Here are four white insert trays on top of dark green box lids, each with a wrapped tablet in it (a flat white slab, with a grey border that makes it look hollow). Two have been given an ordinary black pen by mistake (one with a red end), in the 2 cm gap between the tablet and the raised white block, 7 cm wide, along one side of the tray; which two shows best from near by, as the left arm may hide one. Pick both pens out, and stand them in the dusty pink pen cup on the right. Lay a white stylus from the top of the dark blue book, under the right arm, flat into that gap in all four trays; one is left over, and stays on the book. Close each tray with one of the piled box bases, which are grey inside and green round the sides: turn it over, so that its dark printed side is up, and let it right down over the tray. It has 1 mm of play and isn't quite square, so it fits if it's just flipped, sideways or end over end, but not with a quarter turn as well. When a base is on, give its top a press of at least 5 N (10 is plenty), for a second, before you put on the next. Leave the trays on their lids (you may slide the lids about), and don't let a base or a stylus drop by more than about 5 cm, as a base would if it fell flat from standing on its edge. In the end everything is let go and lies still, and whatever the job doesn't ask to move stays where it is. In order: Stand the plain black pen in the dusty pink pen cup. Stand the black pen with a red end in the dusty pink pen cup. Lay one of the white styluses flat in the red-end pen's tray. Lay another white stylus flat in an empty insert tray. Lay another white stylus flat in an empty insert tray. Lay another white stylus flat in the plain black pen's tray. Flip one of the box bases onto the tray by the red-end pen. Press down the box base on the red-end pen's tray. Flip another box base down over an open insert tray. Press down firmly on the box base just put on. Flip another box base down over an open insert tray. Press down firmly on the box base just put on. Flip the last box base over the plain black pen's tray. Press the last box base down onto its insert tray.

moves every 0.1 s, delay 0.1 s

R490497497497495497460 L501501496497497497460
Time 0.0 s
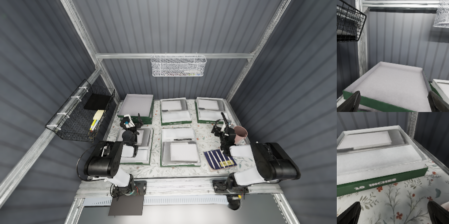C551 R604681360525540588596503471091 L435648365481484597598494518091

R480495494493491493460 L502502492493494494460
R461489489487482487460 L503503485488489489460
R448485486482476482460 L501504479484484485460
R439485483477471476469 L498512476479480482468
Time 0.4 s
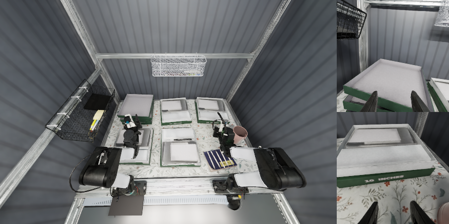C551 R596678358518543588598495482033 L438646363477490597597489522033

R436489478472469472489 L495521476474477481488
R437497472468468469500 L493524477472475481500
R440501467466468466500 L493525474472475482500
R443505464467468465500 L492526470471475483500
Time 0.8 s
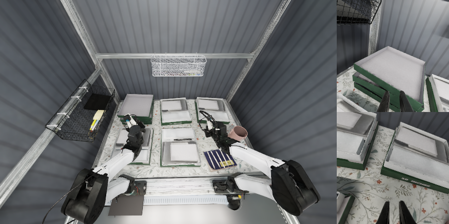C551 R568668354496559580592470526012 L442646357461517590587475543012

R445509463467468464500 L492526466472476484500
R448517462467467463500 L493524462472475483500
R451518463468467463500 L494525459471474483500
R452516463469467464500 L495531453467471480500
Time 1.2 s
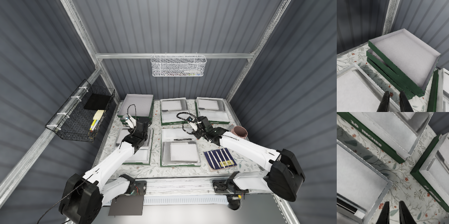C551 R547668348492578562567459561012 L443649352452543577573471562012

R452514464470466465500 L496534446465469479500
R457512465472468467500 L498538440463468476500
R464512465474470469500 L501540436462468474500
R477511468477475473500 L503540435461467473500
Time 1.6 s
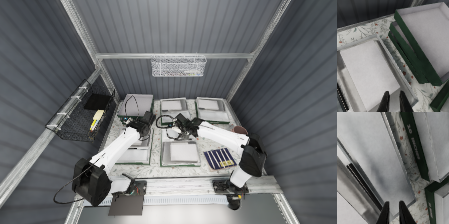C551 R525670342499592540529462588012 L445657343450573546548479585012

R486509471479479476500 L504537436461467472500
R497514478483485481500 L507532440463468474500
R502521485486489484500 L511527444465471474500
R508523489490493488500 L511526452472478480500
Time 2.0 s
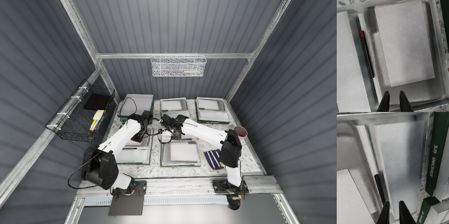C551 R515673337508596528505472596012 L446670329466594505517501599012

R508522493492495491500 L510527458479483485500
R507513494495497494500 L507524466485490491500
R507509495496498495500 L503521473489494496500
R507508494496498495500 L501511485494496498500
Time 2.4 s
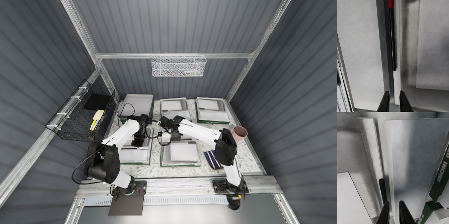C551 R515678337512596524500476597012 L449678319482597484504517598012

R508508494496499495500 L499506489495497500500
R508508494496499495500 L498502490495497501500
R508508494496499495500 L497500489495498501500
R508507493496499495500 L496500488494498501500
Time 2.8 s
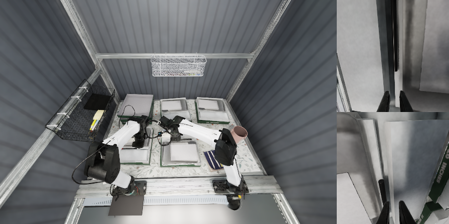C551 R515678337512596524499476597012 L450680319484597484503517599012

R507505494496499496500 L496500488494498502500
R506503495497500497500 L496500488494498502500
R504501497 L496500489495499502500
R502500498 L497500492496499501500
